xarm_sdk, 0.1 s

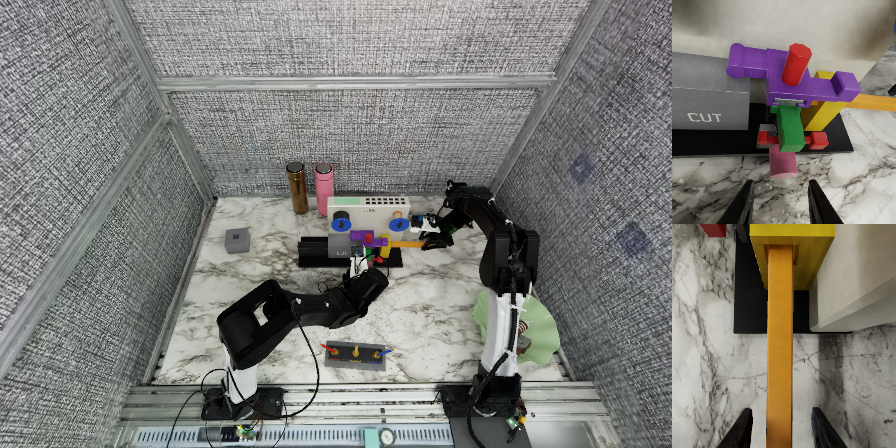R 452 -234 77, 2 50 -87, 100 -2 1, 39. L 343 -25 97, 86 -21 -47, -11 -97 22, 37. Camera -118 64 887, 63 0 -78, -1 -100 -1
right.set_servo_cartesian([452.4, -233.6, 77.5, 179.6, -29.9, 88.9])
right.set_gripper_position(357)
left.set_servo_cartesian([342.5, -25.0, 97.2, 154.5, -58.7, 15.7])
left.set_gripper_position(336)

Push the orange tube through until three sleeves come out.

right.set_servo_cartesian([452.1, -234.5, 75.8, 179.7, -29.9, 88.9])
right.set_gripper_position(368)
left.set_servo_cartesian([352.4, -1.7, 97.9, 150.2, -46.4, 26.6])
left.set_gripper_position(344)
